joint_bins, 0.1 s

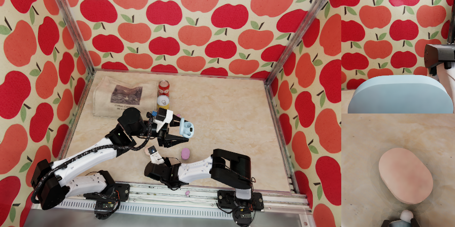R joints 83 110 54 1 33 37, 146 101 15, 61 41 -68, 57 -82 1, 20. L joints -46 61 47 21 46 -6, 139 -21 365, -5 -99 9, -100 6 1, 58. Camera -182 24 974, 54 1 -84, 6 -100 2

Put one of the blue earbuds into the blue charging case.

128 124 128 116 122 133 45 128 128 128 128 128 128 124
